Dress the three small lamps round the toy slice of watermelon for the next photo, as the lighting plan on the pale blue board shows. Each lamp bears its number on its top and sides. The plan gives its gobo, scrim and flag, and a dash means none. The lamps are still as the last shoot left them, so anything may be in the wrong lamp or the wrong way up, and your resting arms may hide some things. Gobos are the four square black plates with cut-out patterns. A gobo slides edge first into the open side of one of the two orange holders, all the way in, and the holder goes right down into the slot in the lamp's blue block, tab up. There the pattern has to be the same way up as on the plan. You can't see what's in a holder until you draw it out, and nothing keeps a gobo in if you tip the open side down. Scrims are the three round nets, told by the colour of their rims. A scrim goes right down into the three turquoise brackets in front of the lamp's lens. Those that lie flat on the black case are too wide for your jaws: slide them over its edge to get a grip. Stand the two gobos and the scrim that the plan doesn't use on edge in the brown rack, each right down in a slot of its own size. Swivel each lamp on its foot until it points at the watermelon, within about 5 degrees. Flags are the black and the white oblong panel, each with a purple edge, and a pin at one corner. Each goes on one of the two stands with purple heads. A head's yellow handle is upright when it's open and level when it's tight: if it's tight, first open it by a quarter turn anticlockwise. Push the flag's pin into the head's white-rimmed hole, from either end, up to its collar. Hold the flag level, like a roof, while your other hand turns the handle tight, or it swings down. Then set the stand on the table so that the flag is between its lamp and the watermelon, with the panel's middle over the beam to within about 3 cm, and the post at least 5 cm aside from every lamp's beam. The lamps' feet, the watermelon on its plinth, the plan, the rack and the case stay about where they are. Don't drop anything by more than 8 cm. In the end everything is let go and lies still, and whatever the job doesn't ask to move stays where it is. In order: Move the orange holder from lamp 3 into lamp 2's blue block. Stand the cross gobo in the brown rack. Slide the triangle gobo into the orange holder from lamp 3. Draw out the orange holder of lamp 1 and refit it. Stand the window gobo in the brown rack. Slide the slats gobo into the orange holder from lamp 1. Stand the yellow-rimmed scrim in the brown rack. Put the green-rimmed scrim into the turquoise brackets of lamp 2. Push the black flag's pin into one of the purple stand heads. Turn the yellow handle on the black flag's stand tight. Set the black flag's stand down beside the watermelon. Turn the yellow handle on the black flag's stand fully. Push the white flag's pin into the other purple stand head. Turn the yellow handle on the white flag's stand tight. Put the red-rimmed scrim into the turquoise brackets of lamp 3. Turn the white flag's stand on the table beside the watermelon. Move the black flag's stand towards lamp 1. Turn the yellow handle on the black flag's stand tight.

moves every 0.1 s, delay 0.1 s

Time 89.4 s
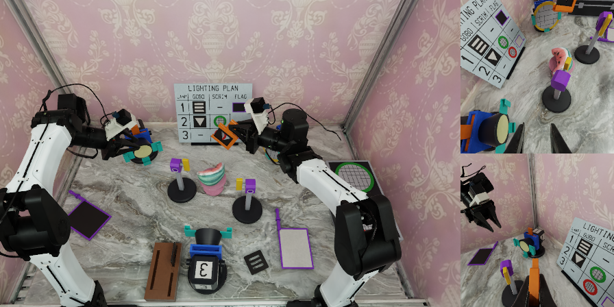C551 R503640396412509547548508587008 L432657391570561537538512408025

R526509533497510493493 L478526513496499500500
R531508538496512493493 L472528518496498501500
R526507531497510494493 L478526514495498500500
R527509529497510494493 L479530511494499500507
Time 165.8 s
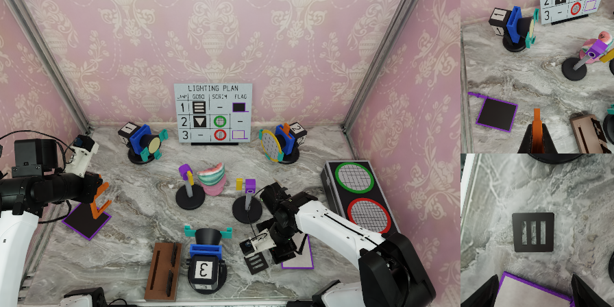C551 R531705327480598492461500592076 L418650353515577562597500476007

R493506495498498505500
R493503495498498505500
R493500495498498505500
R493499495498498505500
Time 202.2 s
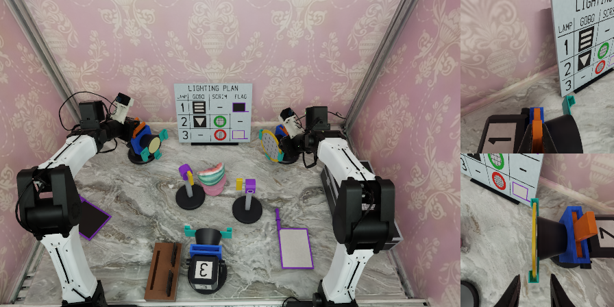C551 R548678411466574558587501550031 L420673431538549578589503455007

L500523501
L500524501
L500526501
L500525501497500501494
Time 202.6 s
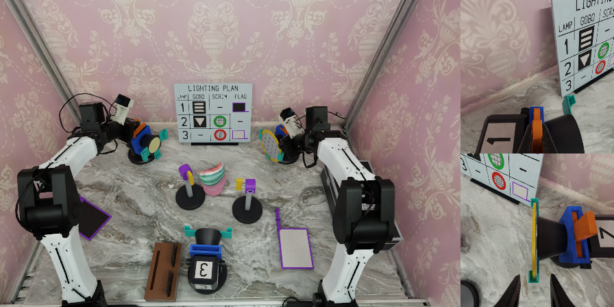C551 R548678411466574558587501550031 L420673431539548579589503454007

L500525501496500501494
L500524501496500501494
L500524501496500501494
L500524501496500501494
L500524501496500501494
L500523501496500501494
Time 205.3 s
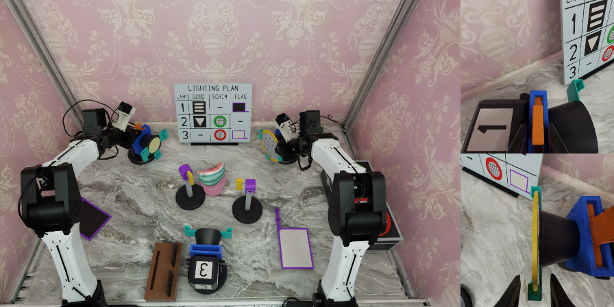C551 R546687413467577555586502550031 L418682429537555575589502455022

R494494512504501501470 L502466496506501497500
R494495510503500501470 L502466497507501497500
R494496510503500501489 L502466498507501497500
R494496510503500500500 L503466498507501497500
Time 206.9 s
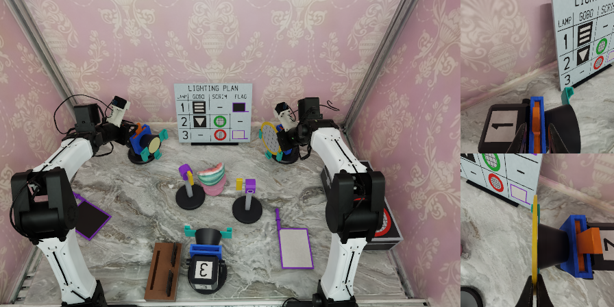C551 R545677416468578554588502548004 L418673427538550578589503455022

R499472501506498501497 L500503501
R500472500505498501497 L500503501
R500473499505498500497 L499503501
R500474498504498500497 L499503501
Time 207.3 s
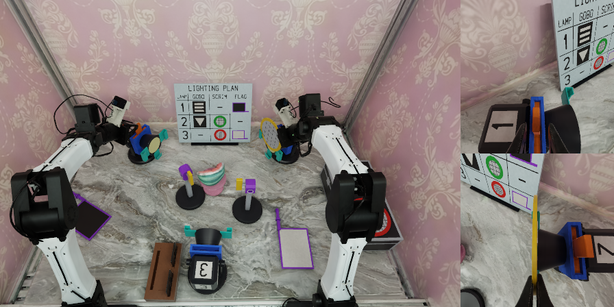C551 R545673417467576556588502548004 L418673427538550578589503455022

R501479497503498500497 L499503501
R502483495 L499503501
R502488495 L499503501
R503491493 L500503501
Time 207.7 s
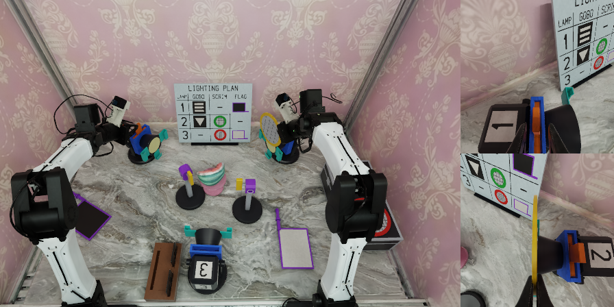C551 R544670418467574558587501549004 L418673427538550578589503455022

R503491493 L500502500
R503491493
R503491493
R502491494
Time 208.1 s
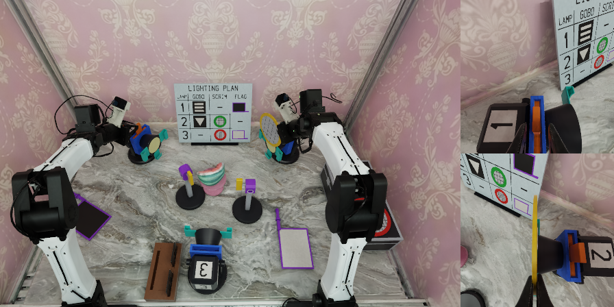C551 R544670418467575557587501549004 L418674427538550578589502454022

R501491494
R500492496
R500494498
R500498500
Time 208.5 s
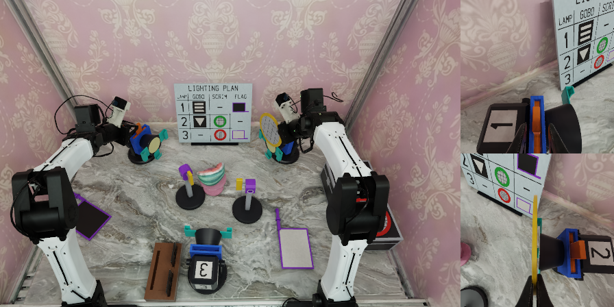C551 R544668416466575557586501551004 L418674427538550578589502454022

hold
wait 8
R492495500503500499497 L499491496498500499500
R484489498505500498497 L498483492497499498500
R473483496510500497497 L502473487492497496500
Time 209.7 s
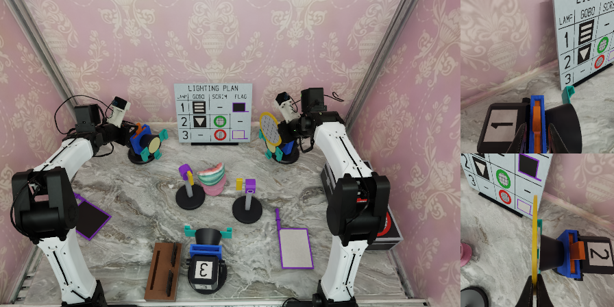C551 R544666416466574558586500551004 L418674427538551577589502455022

R464479493514501496497 L507464483489496494500
R465481494514501496497 L508461482489496494500
R467481497517503497497 L511458477487494493500
R470481499519505497497 L515460472484493492500
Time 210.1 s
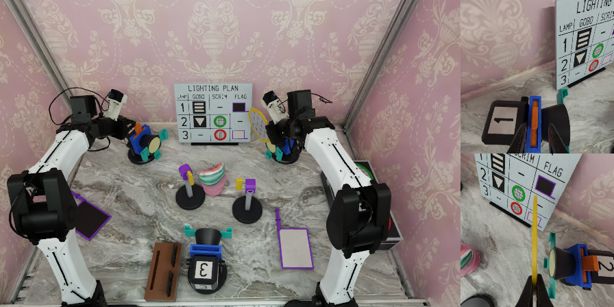C551 R532660413465567566584491553004 L418666426537555575591495458022

R475486500517506497497 L516468473485494493500
R473482500518506498497 L517469468484493492500
R474479500520506498497 L517469463483492492500
R478480498519507499497 L517470463483492492500
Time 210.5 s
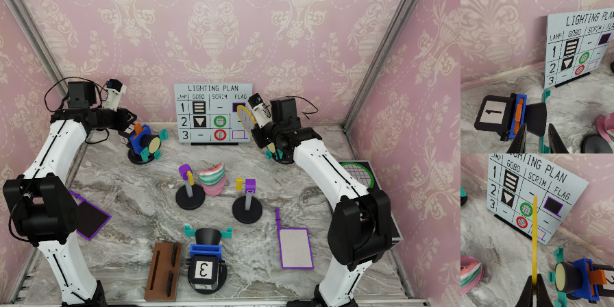C551 R522656410467557575583481552004 L422657421537561570592484465022

R476479496520507499497 L520467460485492492500
R477478496521508500497 L520468457485491492500
R478479495521508500497 L520470457485491492500
R478479493521508501497 L520470456486491493500
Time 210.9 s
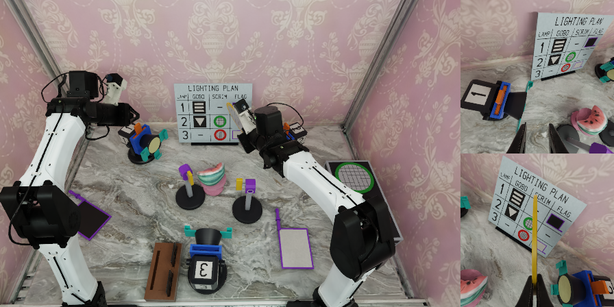C551 R512653407469545584583471547004 L429648413537567564593473474022

R478478491522509501497 L520472454486491493500
R479477490521509501497 L519476454486492493500
R478478488522510501497 L520477452486492493500
R478478485523511502497 L520478452487491492500
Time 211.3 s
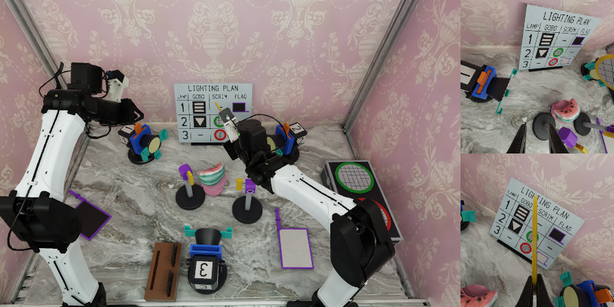C551 R502650402471531591584464539004 L436640404538571559592465483022

R480481485522511502497 L520481452487491493500
R477485483520511502497 L521483452488491493500
R476489482519512501497 L521484454488491492500
R473499482517513500497 L521487455488491492500
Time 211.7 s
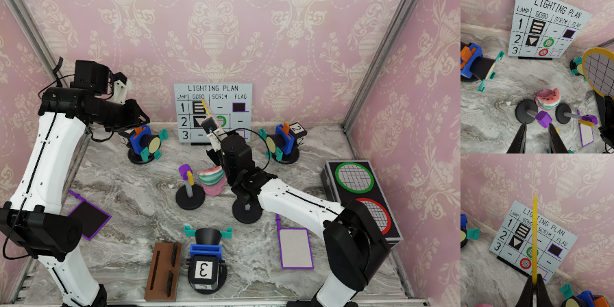C551 R493644395474512596586458528004 L444635393539574554590457493022

R471512482514512498497 L518493461489492493500
R471518482512511498497 L516499467490493494500
R473518482511511498497 L513505472491494495500
R473516482509509499497 L507506479492495497500
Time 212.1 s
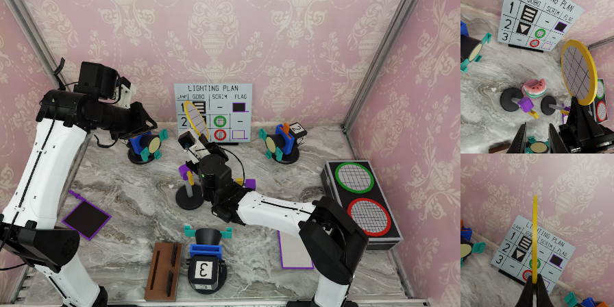C551 R480645388479498598587453518004 L451632384542575551587451501022

R475515484508508499497 L502504486495496499500
R478511487507507500497 L499501491497497500500
R481506490506506501497 L498501491
R487503493505505502497 L499500491
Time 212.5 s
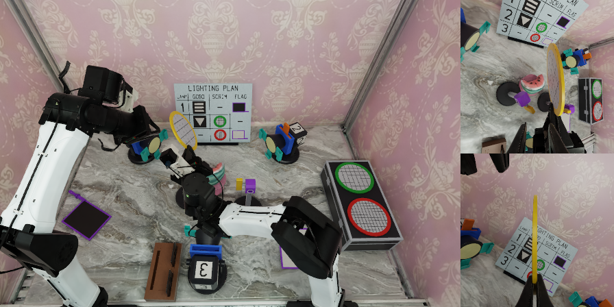C551 R471650382481492598585449512004 L453633382542576550586449506022

R489503494504504502497 L499500491
R489506495503504501497 L499500491
R488509495502503500497 L499501493
R487511494 L499501495
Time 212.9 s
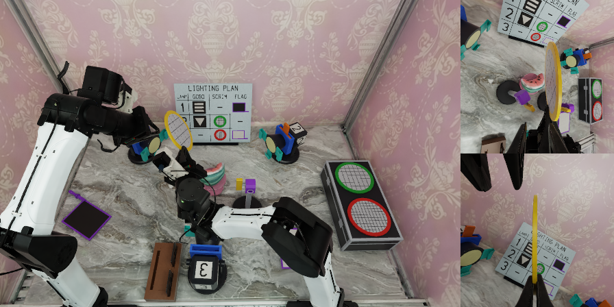C551 R468648381484487598586450508004 L453632380541577549586449507022

R488512494 L500502498
R488512495501501500497 L500502500
R488512495
R489513496
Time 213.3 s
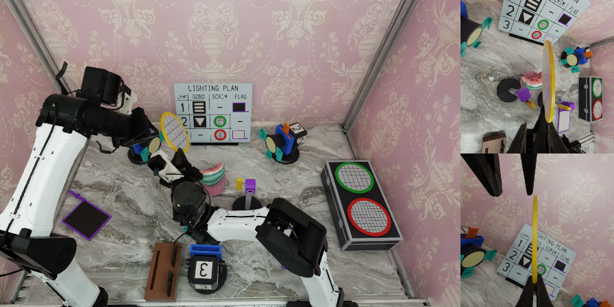C551 R466649379484486598586450507004 L452633379541577549586450508022

R491512497
R494511498
R495511498
R495511498
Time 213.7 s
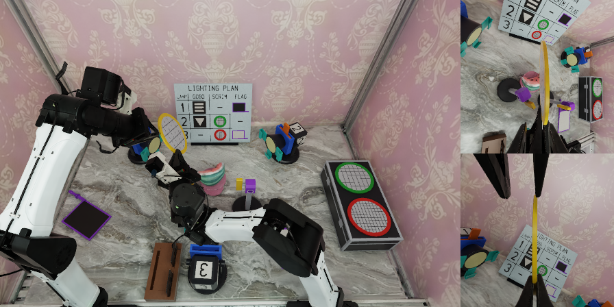C551 R464649379483485597587450507004 L452633379541577549586450508022

R496511498
R498507499
hold
hold
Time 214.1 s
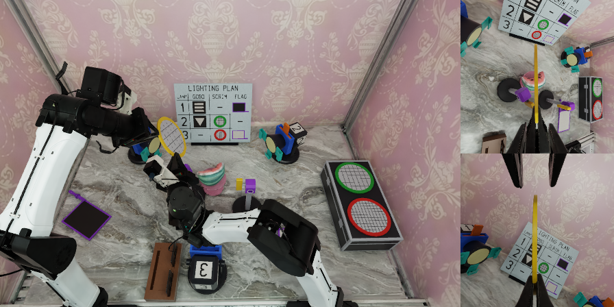C551 R463652378484486598586450507004 L452633379541577549586450508022

hold
hold
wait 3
L503504506501499500500
L505507511502498501500
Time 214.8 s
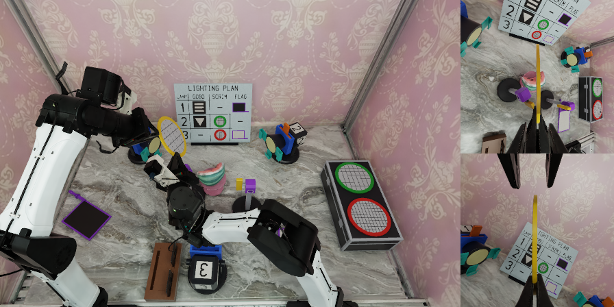C551 R463652378485486598586450506004 L452633379541577549586450508022

L505506510
L505504512503498501500
L504504513503498500500
L504506513502498500500
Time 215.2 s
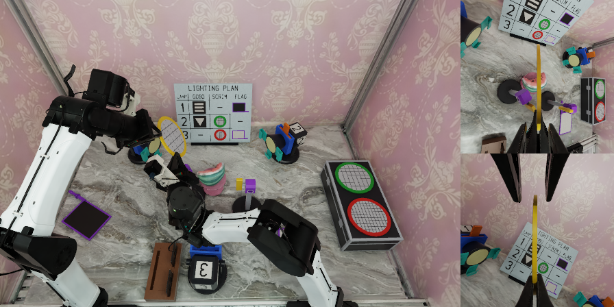C551 R463652378485486598586450506004 L454635381540578549587451508022

L504507512
L505506512
L505507511
L506507511
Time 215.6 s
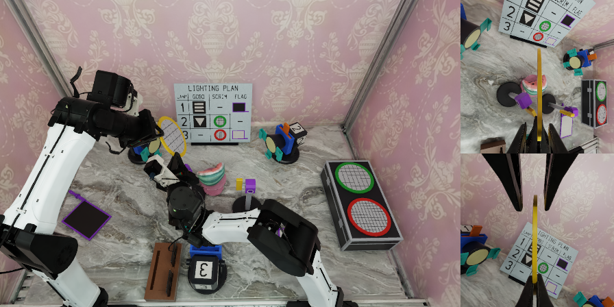C551 R463652378485486598586450506004 L454637383539577550587451508022

L504506509
L503503508
L502501507
L502501506502499500478
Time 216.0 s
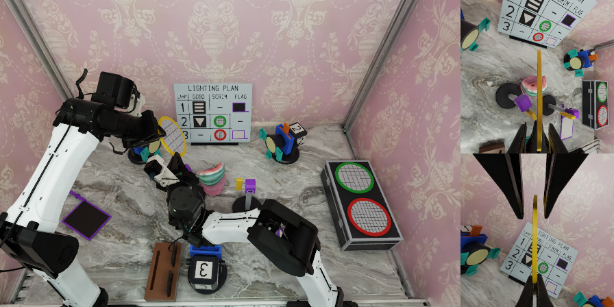C551 R463652378485486598586450506004 L455638384539577550587451508022

L502501505501499500478
L501501504501499500493
L501501503
L501501503
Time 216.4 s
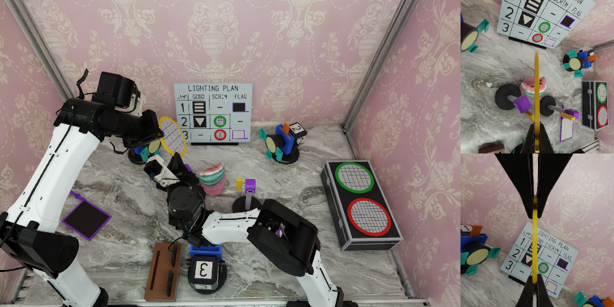C551 R463652378485486598586450506004 L456638384539577550587451508003

L501501503
L501500503
L500500502
L500500502
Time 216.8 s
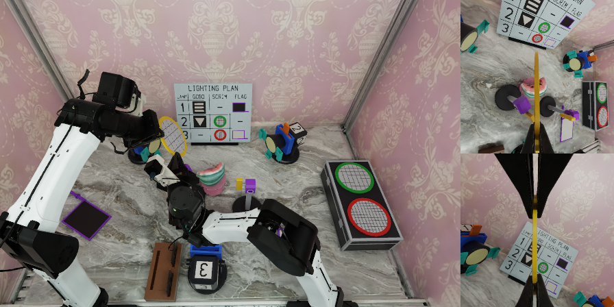C551 R463652379485486598586450506004 L456638385539577551587451508003

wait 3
R499499499
R499499499
R499499499
R499499499
R499499499
R499499499
R499499499
R499498499500500500514
R499498499500500500514
R500500489500500500511
R505505481 L500496495501503500498
R510508471 L500494492501504500498
